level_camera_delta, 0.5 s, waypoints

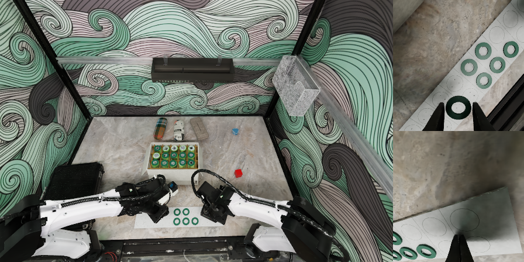R 78 849 242, -17 98 6, 91 18 -38, 0. L -117 799 249, 32 94 14, 69 -12 -72, 30. Camera 865, 2 76 65, 100 -2 0

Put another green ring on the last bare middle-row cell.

R514510490495500493500 L486367572508511507498
